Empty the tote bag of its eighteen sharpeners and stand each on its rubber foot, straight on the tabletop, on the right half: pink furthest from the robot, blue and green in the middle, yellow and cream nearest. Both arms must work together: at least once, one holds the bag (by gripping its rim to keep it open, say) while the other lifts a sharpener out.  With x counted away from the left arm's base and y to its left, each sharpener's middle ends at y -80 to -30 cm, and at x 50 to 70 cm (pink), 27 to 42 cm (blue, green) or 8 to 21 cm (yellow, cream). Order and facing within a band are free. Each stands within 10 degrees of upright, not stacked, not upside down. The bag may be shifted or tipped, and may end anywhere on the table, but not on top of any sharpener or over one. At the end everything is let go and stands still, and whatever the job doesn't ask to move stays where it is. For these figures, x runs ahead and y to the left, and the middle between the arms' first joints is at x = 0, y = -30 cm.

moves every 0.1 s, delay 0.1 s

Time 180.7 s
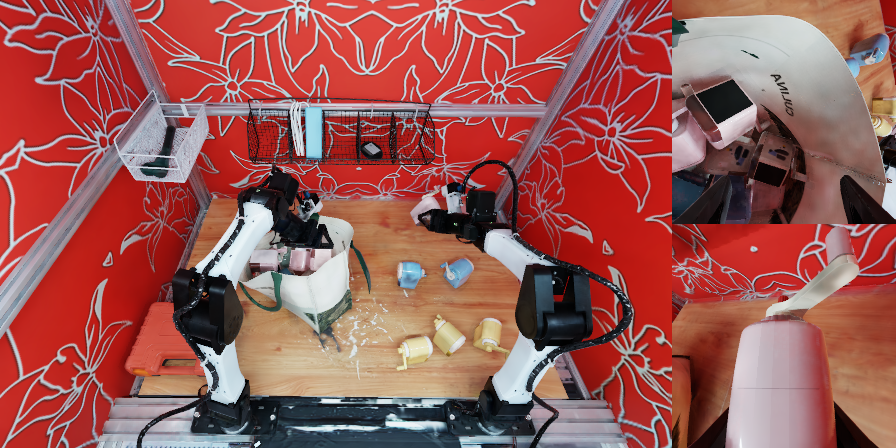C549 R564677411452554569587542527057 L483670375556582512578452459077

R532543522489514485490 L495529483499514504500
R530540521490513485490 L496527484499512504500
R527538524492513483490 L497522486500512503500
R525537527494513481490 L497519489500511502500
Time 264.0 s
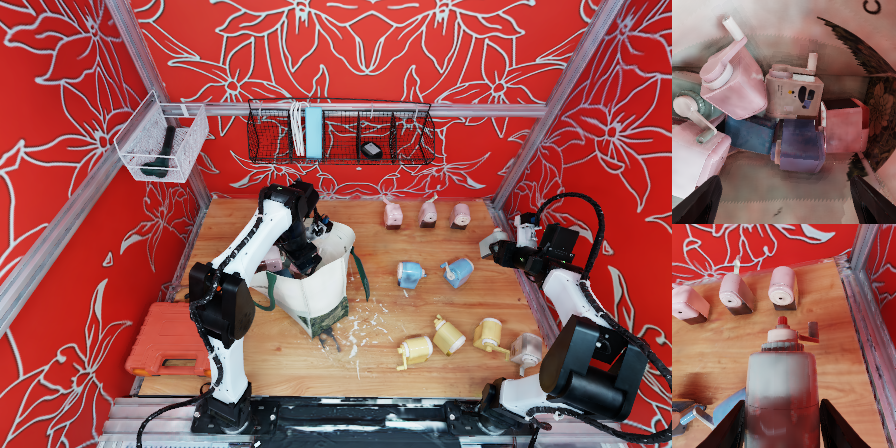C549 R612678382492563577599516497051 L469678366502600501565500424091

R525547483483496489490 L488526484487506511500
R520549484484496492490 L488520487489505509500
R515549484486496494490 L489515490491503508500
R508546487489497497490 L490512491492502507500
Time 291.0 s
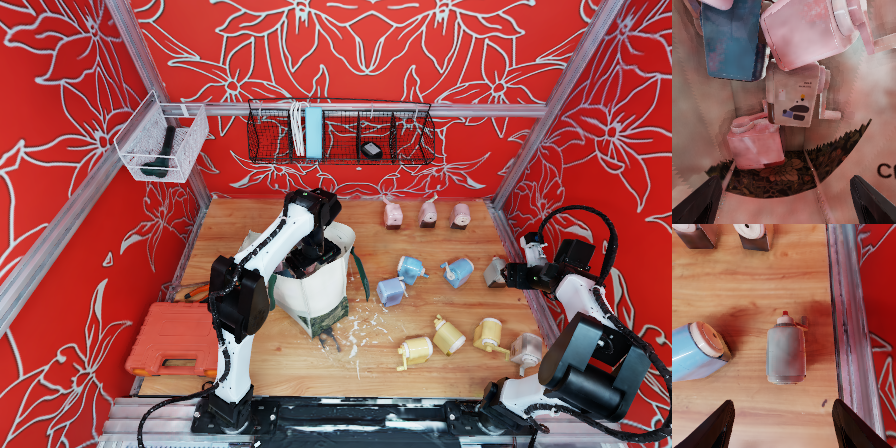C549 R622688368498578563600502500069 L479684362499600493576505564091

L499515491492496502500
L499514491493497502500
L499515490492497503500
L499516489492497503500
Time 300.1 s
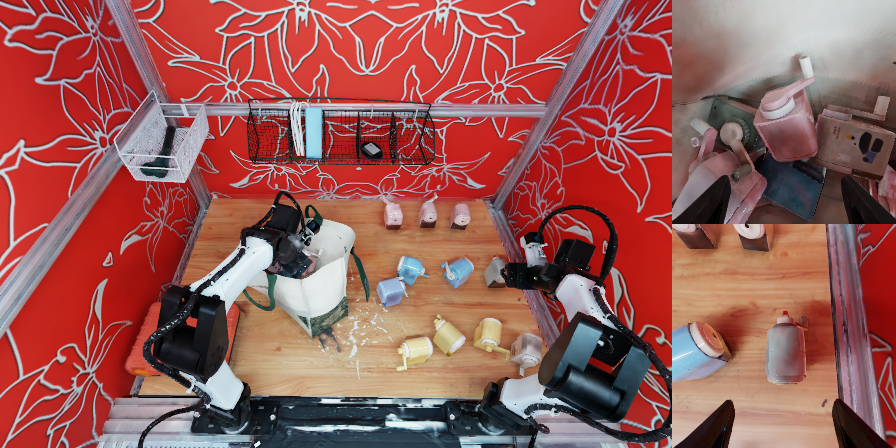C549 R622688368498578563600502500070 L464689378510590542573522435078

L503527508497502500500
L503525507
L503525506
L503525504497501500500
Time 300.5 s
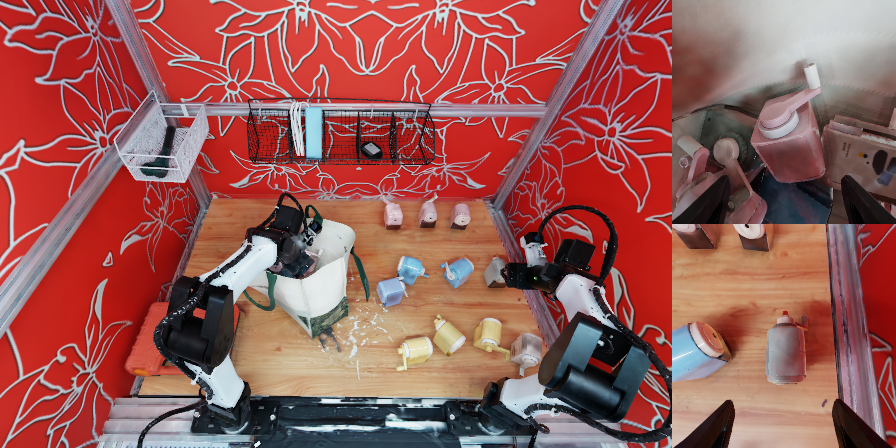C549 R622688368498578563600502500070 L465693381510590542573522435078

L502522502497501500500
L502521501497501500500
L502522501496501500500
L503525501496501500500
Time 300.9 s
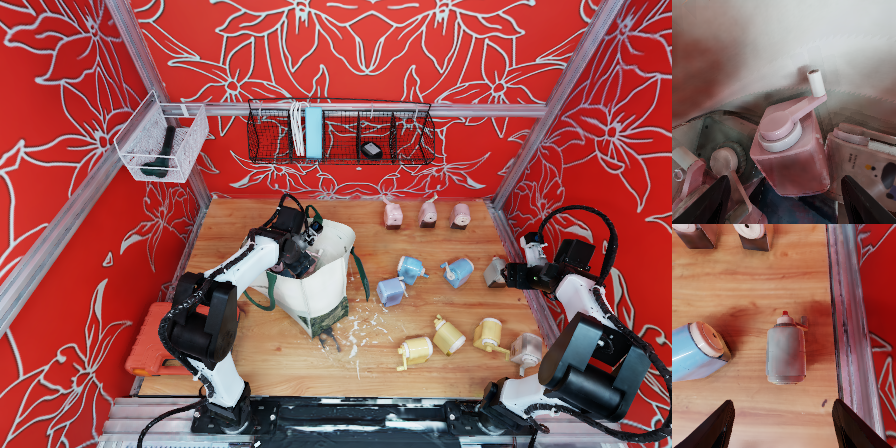C549 R622688368498578563600502500070 L465695383511590543573523435078

L502525500496501500500
L502521499496501500500
L502518497496501500500
L501517497496501500500
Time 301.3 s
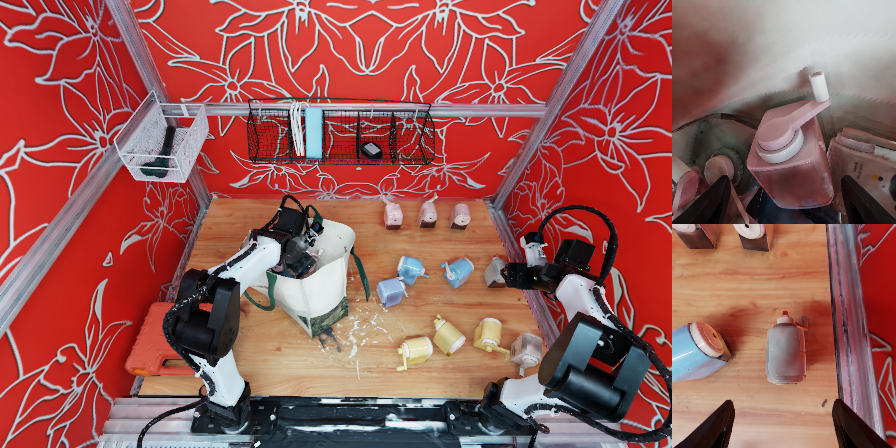C549 R622688368498578563600502500070 L466697384511590543573523435078

L501517497496501500500
L501517496496501500500
L501515496496501500500
L500510497
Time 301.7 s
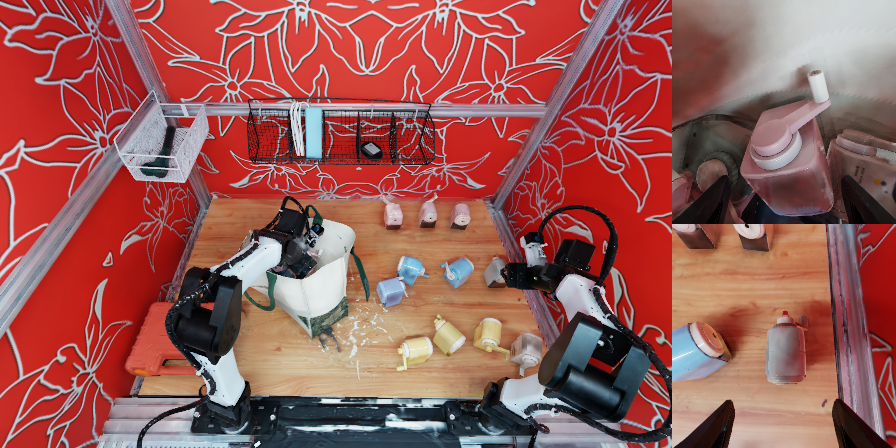C549 R622688368498578563600502500070 L466699384511590542572522435078

L500504499
L500502498
L499501498
L499502498
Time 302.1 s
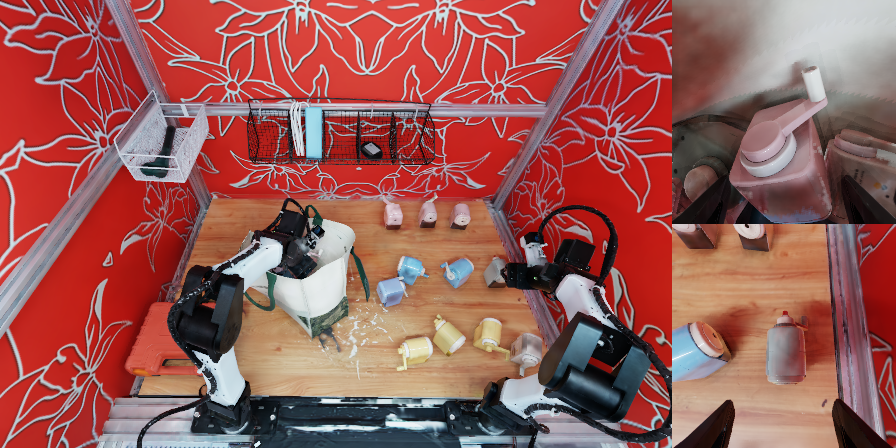C549 R622688368498578563600502500070 L466701383511591541572521434078

L499501498
L499501498
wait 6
L499501499499500500460
L499501499499500500460
L500500499499500500460
L500500499499500500460
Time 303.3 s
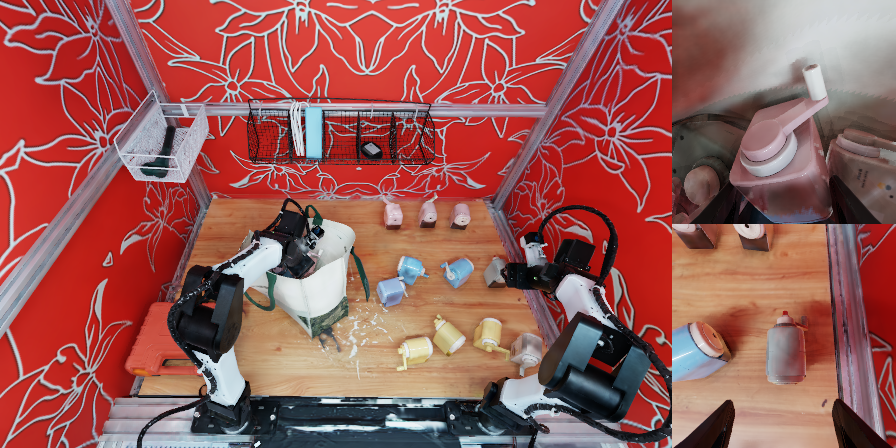C549 R622688368498578563600502500070 L466701383511591540572521434061

L500500499499500500460
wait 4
L500492498
L500484496
L500477496
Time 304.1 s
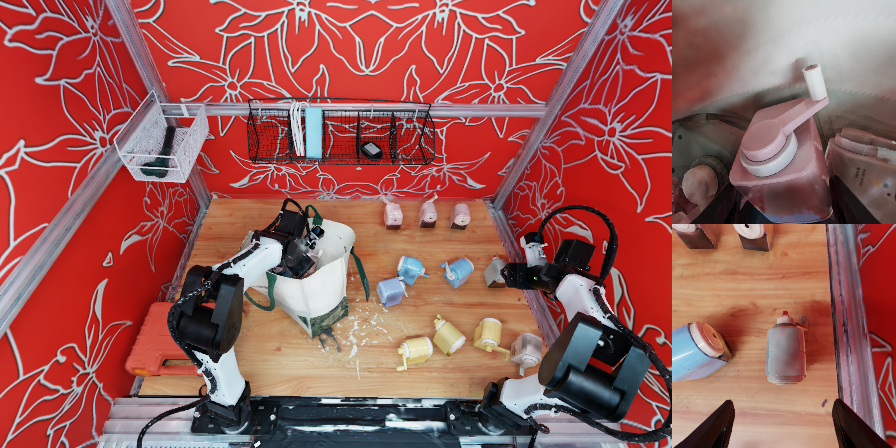C549 R622688368498578563600502500070 L466701383512591539572519433061

L499470496502499500490
L499472499504499500490
L500475501505499500490
L500478503506499500490
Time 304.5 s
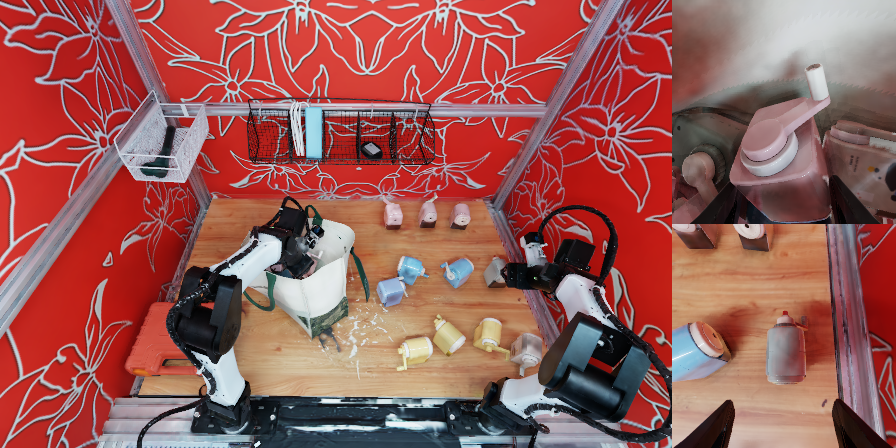C549 R622688368498578563600502500070 L466698381512593535572517432061

L501480504506499500490
L501480505507499500490
L501481505507499500490
L500482505506499499490
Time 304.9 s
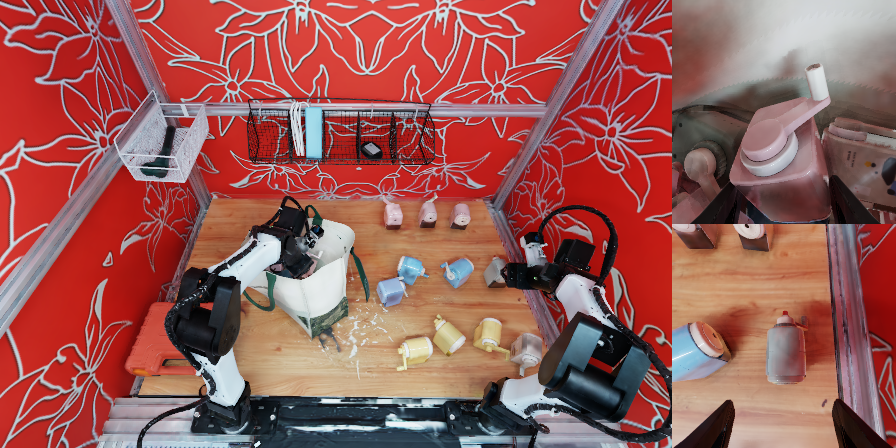C549 R622688368498578563600502500070 L466697380511593535572517432061

L501486507506499499490
L502491509505500499490
L503494509504500499490
L503495508504500499490
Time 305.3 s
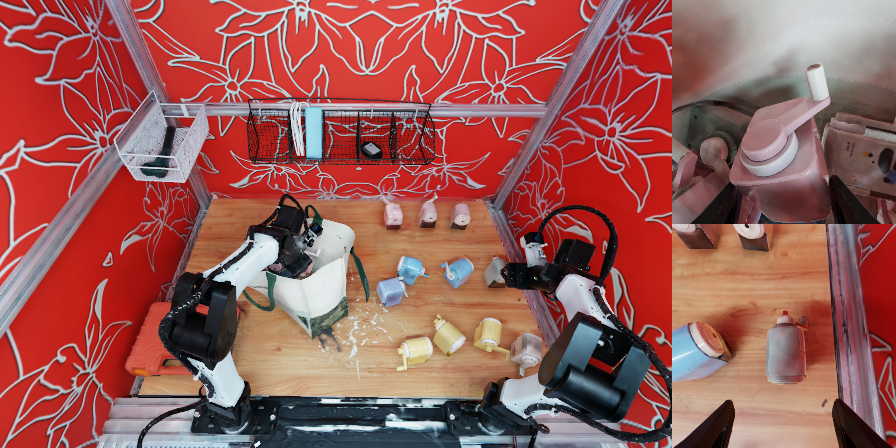C549 R622688368498578563600502500070 L465694380510592537572519433061

L503496507503500499490
L503498505
L502499504
L502500502
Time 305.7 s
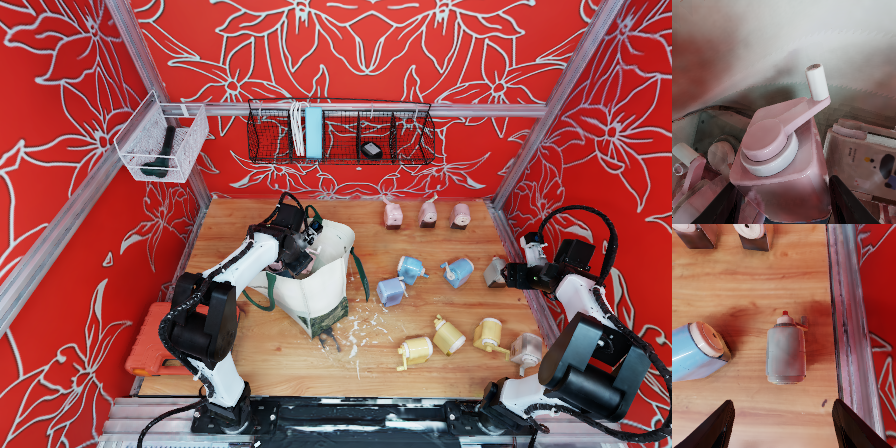C549 R622688368498578563600502500070 L465693381511591539572520434060

hold
L501502500
L500502499
L500502499
L500502499
L500502499
L500502499
L500502499
L500502500
hold
L502490498502501500490
L504479496504502500490
L508462493507503500490
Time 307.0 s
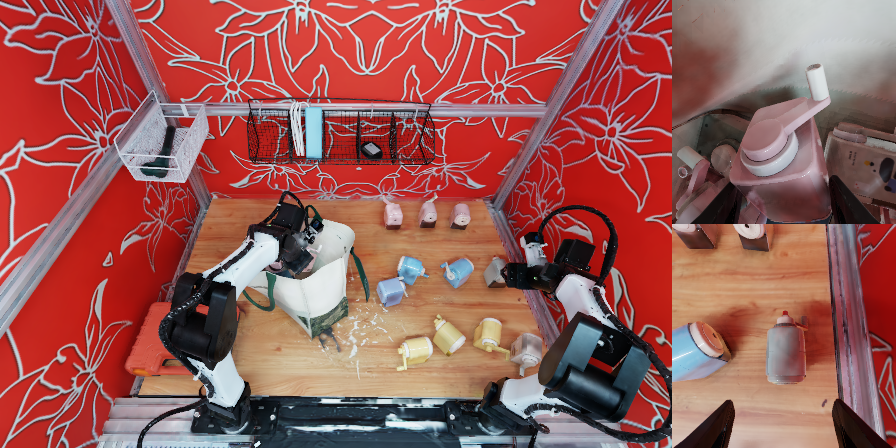C549 R622688368498578563600502500070 L466692382511591541572521434060

L509446490509503499490
L510435486511504499490
L508434482512504499490
L507440475510504499490
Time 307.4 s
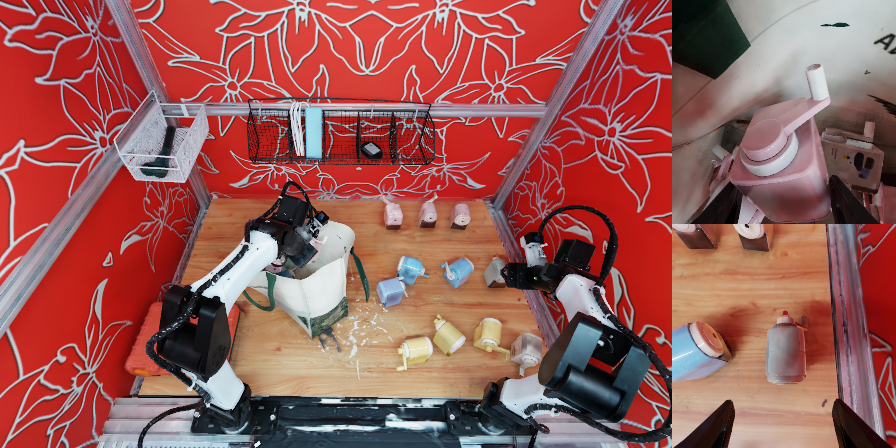C549 R622688368498578563600502500070 L471677380515586549570526433060

L505445471509504500490
L505447468508505499490
L505447466509506499490
L505448462509507498490
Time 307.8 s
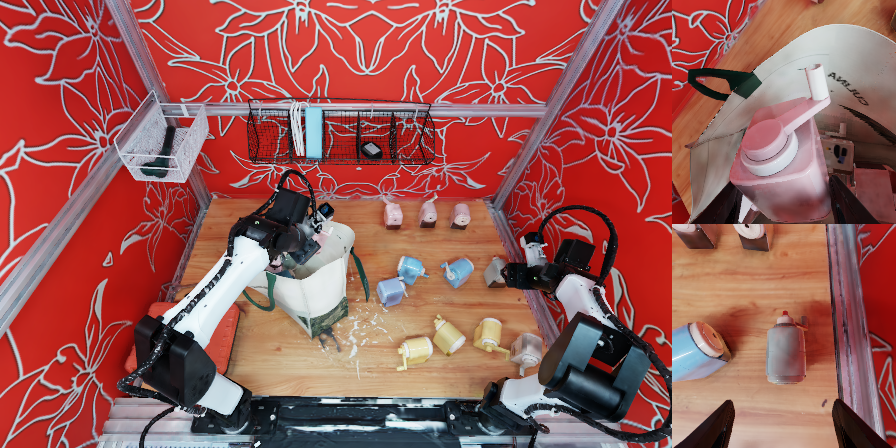C549 R622688368498578563600502500070 L475659373520579557566532432060

L506450459509508498490
L506454455509510498490
L507457453509511498490
L507466454508513499490
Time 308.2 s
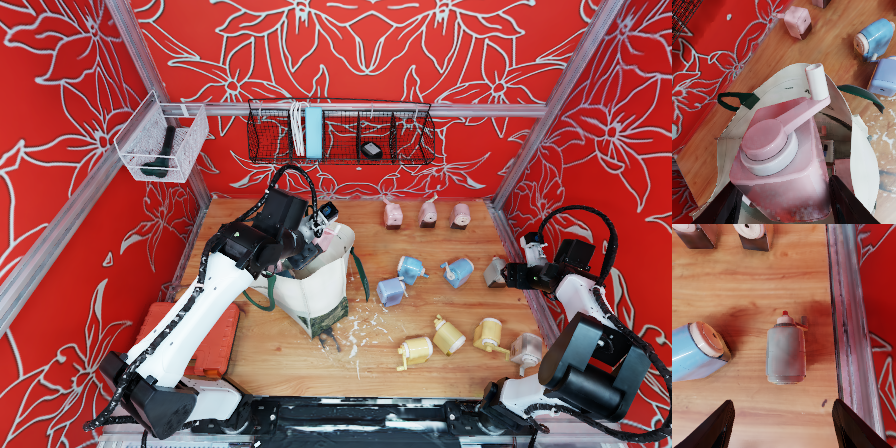C549 R622688368498578563600502500070 L479643360529572563561537430060

L508473457507514500490
L507481463506513500490
L512490464504515502490
L516495463504517502490
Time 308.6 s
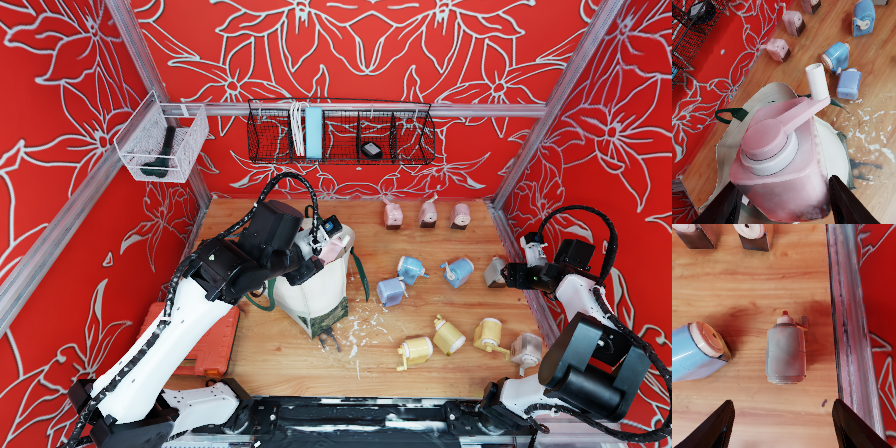C549 R622688368498578563600502500070 L483634346540567563551540424060

L514499469503516503490
L516508472501517505490
L519519473499518507490
L518523477499516508490
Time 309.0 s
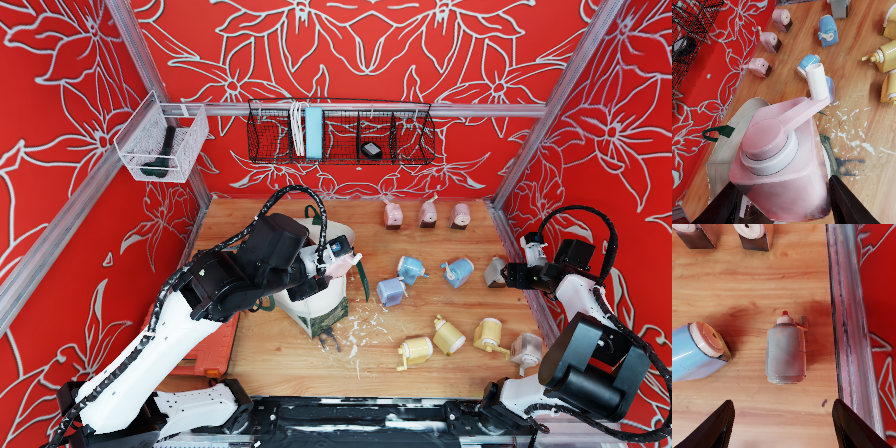C549 R622688368498578563600502500070 L488632336549566557538543418060

L519530479497516509490
L519533482497516510490
L519533484497515510490
L519539485496515512490
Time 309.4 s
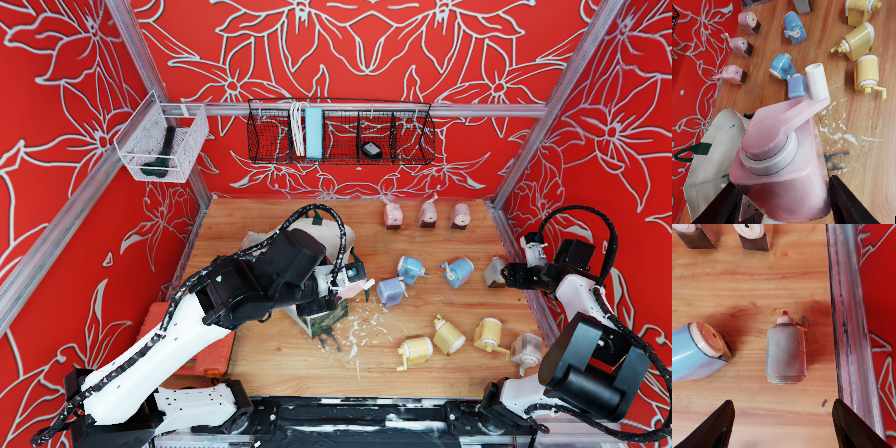C549 R622688368498578563600502500070 L494640329552571547521543412060

L518541487496514514490
L516538488496513513490
L513542489495513514490
L510545488495513516490
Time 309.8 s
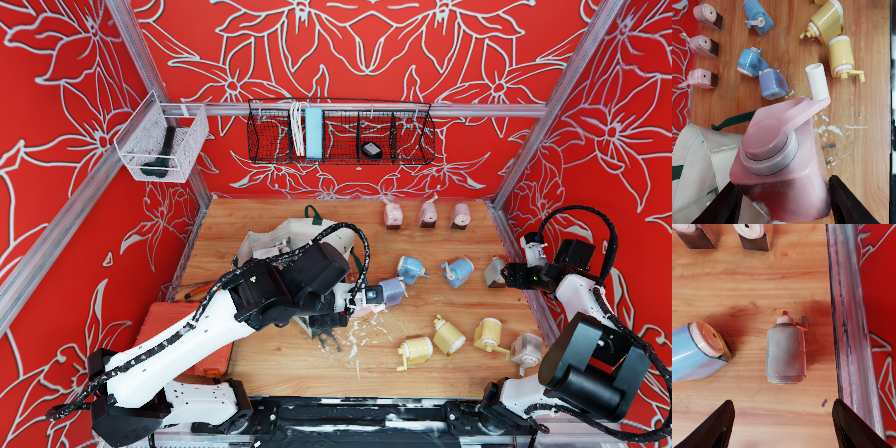C549 R622688368498578563600502500070 L500650325547580537504540409060

L507542489496511514490
L504544489495511517490
L500547490495511518490
L498540492496509516490
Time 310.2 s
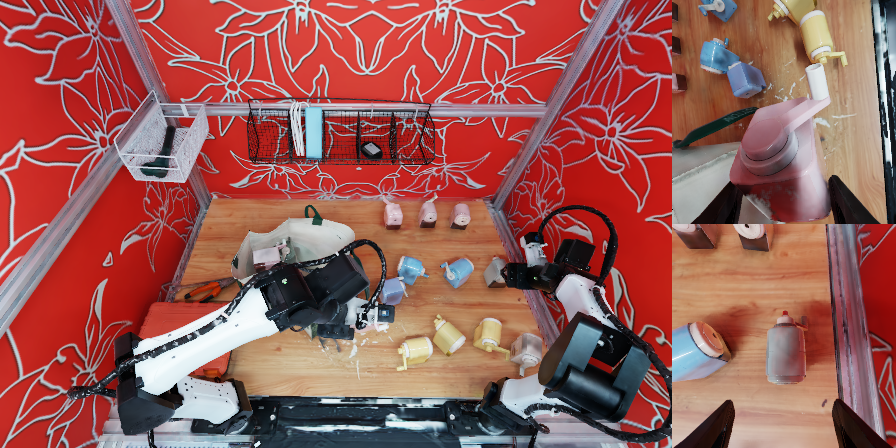C549 R622688368498578563600502500070 L504662322539588529489536407060

L492544491495510519490
L489545492495510522490
L488537493495508519490
L483540493495508521490
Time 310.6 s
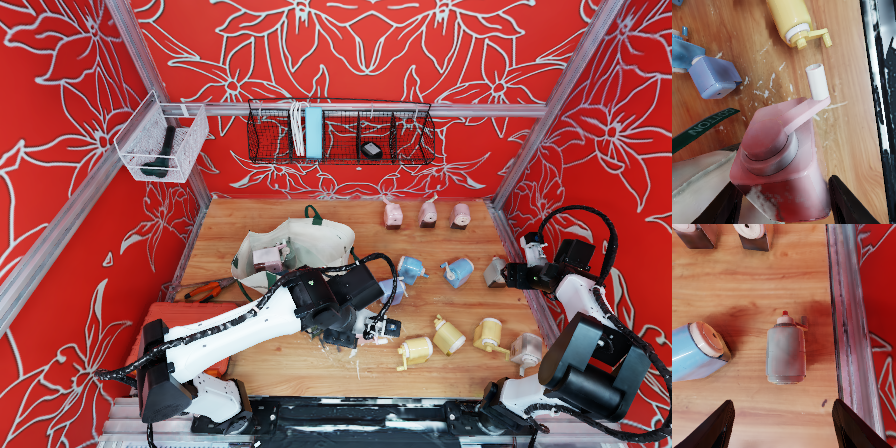C549 R622688368498578563600502500070 L505673321527594522477529407060

L479537492495508521490
L479534493495507520490
L478532492495507520490
L477528493495506519490
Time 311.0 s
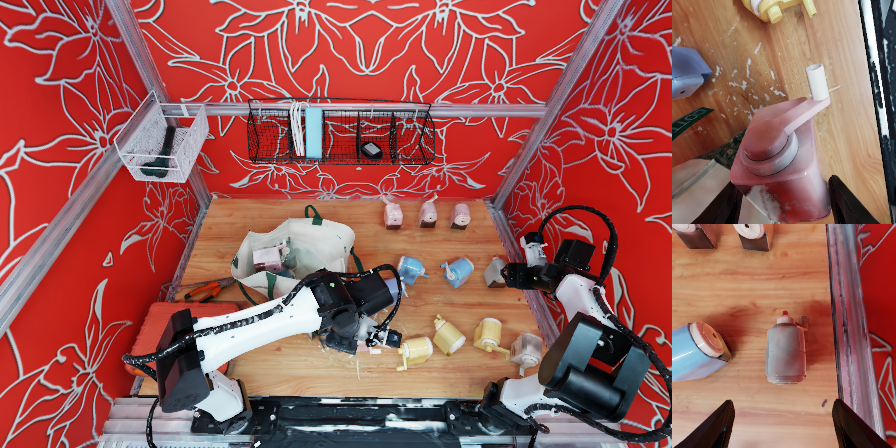C549 R622688368498578563600502500070 L503682320513597518468522408060

L477525493495506518490
L477523493495505517490
L478519493495505515490
L479517493496504514490
